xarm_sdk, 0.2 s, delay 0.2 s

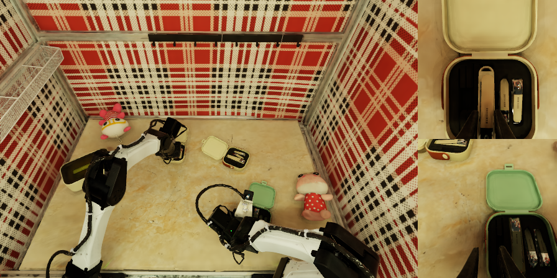R 219 -192 58, 69 -25 -68, -32 -95 1, 22. L 512 103 35, 44 -2 -90, -6 -100 -1, 17. Camera -121 -60 883, 64 0 -76, 0 -100 1
right.set_servo_cartesian([218.9, -191.7, 57.9, 178.8, -47.5, -18.1])
right.set_gripper_position(214)
left.set_servo_cartesian([511.7, 102.6, 34.8, -179.4, -25.9, -3.7])
left.set_gripper_position(163)

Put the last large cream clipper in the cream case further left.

right.set_servo_cartesian([219.0, -191.5, 58.1, 178.9, -47.6, -18.1])
right.set_gripper_position(210)
left.set_servo_cartesian([512.0, 102.5, 37.8, -179.4, -26.4, -3.7])
left.set_gripper_position(0)
